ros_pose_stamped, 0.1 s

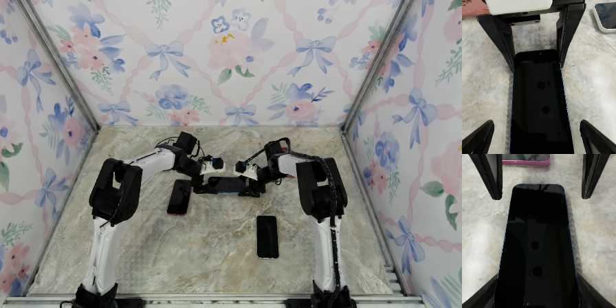R 425 -88 13, 1 76 -64, 100 -1 0, 74. L 429 10 42, 0 -73 -69, -99 8 -8, 92. Camera -114 -45 872, 63 0 -78, 0 -100 0
right_pose: {position: {x: 0.4250, y: -0.0876, z: 0.0133}, orientation: {x: -0.646, y: -0.636, z: -0.300, w: 0.297}}
right_gripper: {position: 0.0742}
left_pose: {position: {x: 0.4294, y: 0.0102, z: 0.0425}, orientation: {x: 0.611, y: -0.685, z: 0.295, w: 0.266}}
left_gripper: {position: 0.0925}

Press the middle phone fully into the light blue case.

right_gripper: {position: 0.0674}
left_pose: {position: {x: 0.4267, y: 0.0037, z: 0.0475}, orientation: {x: 0.609, y: -0.684, z: 0.290, w: 0.278}}
left_gripper: {position: 0.0513}
